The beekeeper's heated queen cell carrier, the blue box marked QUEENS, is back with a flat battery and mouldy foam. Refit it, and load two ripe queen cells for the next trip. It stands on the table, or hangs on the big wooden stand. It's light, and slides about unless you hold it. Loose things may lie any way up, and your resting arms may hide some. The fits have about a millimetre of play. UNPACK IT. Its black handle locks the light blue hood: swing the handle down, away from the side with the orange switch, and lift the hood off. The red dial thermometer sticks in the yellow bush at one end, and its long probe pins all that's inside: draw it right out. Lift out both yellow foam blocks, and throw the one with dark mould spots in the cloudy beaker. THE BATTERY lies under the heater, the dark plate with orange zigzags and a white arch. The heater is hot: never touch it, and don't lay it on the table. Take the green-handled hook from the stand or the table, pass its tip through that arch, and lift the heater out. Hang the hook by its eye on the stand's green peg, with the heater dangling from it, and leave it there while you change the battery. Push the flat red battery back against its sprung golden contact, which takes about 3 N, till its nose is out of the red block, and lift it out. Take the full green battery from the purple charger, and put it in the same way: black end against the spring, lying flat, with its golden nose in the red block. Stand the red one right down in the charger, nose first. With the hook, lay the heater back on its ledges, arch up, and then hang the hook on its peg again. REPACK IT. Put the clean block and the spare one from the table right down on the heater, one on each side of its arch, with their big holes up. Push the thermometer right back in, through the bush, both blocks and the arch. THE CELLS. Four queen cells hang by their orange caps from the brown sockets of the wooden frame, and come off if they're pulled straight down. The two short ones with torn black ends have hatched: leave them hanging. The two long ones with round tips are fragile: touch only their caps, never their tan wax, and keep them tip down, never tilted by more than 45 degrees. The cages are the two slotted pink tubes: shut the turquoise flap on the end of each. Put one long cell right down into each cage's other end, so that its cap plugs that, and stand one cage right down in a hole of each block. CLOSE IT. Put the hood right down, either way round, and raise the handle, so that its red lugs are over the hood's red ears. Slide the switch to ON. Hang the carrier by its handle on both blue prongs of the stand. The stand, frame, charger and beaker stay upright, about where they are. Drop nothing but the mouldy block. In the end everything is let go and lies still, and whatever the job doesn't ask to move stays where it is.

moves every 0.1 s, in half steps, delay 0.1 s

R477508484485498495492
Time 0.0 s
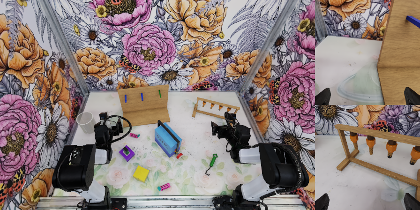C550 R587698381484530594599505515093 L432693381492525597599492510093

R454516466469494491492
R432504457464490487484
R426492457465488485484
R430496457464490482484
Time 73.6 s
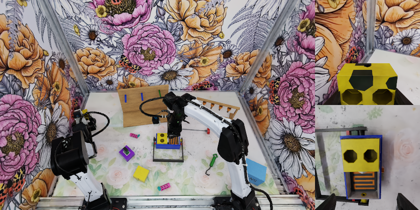C550 R514696362480598500505501600075 L393690383460514590591500541062

R457510492502500496500 L499506502500500500520
R470528485499500493500 L500502500500500500520
R480526490499500493500 L500500500500500500515
R487518496
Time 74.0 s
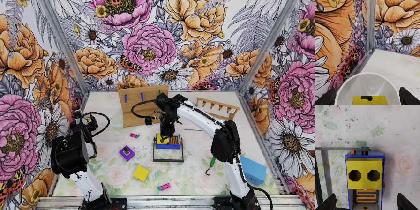C550 R506698360480598499502501600075 L393691383460514590591500541081

R495504502 L505494489493500496500
R499496506 L509488478487500494500
R499496506 L511474474491500496500
R500496504 L509464478
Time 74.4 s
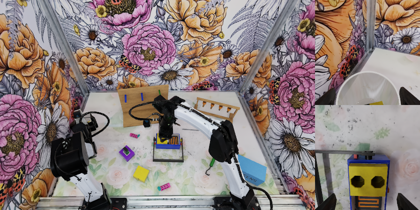C550 R505699359481598499502502600075 L393689382460515590591500541081

R500498504 L507478486496500498500
L506492487495500497500
L505494489
L504490491
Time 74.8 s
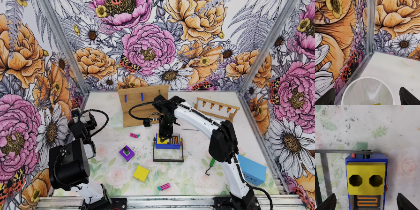C550 R505699360482598500503501600075 L394684380460514590591500541081

L503484490498500499500
L503482490
L504482493500500500500
L505486494
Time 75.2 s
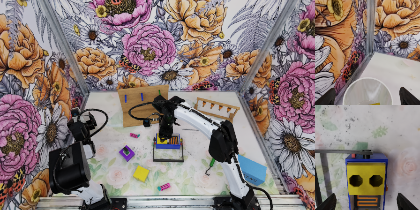C550 R505699360483598500503500600075 L395681380460514590591500541081

L503492495
L500496496
L500496496
L502496496
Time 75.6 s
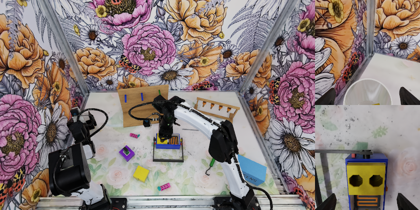C550 R505699360483598500503500600075 L395681379460514591591500541081

L504496497
L502496496
hold
hold
